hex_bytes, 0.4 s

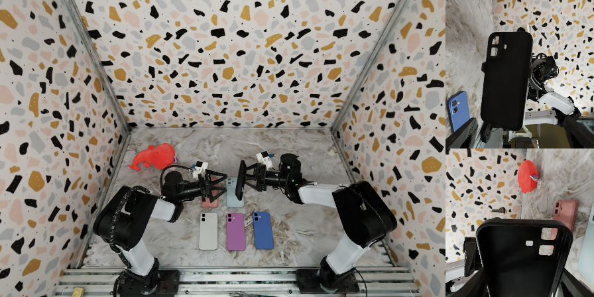R 87 738 472, -95 23 23, 25 97 7, 74. L 7 716 427, 97 0 24, 0 -100 1, 93. Camera 893, 1 77 64, 100 -1 0

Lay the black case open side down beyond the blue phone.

7CF7D38639476989274828008008007FB7FE808000
